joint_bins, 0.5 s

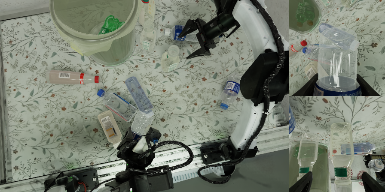R joints -5 133 116 -88 -46 74, 412 -219 130, -10 72 -69, -99 -12 2, 85. L joints -87 87 53 -42 -45 -37, 134 23 123, 72 -14 -68, -53 -75 -41, 59. Camera 149 -9 771, 17 -3 -98, -20 -98 0

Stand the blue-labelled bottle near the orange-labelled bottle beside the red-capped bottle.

119 140 151 154 162 183 243 172 123 143 103 131 198 129
